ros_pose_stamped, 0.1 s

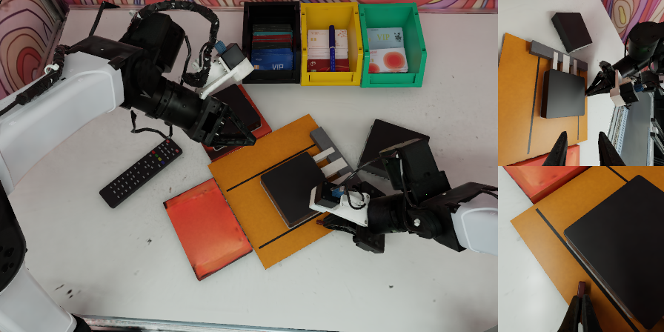R 217 -101 26, 9 68 -73, 99 -17 -3, 6. L 316 46 161, -13 -81 -57, -62 -38 68, 28. Camera 18 3 696, 42 6 -91, 2 -100 -5
right_pose: {position: {x: 0.2171, y: -0.1006, z: 0.0256}, orientation: {x: -0.715, y: -0.595, z: -0.269, w: 0.248}}
right_gripper: {position: 0.0061}
left_pose: {position: {x: 0.3162, y: 0.0461, z: 0.1608}, orientation: {x: 0.825, y: -0.324, z: 0.097, w: 0.453}}
left_gripper: {position: 0.0277}

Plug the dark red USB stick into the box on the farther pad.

right_pose: {position: {x: 0.2216, y: -0.1007, z: 0.0364}, orientation: {x: -0.710, y: -0.596, z: -0.284, w: 0.246}}
right_gripper: {position: 0.0000}
left_pose: {position: {x: 0.3162, y: 0.0461, z: 0.1608}, orientation: {x: 0.825, y: -0.324, z: 0.098, w: 0.453}}
left_gripper: {position: 0.0288}
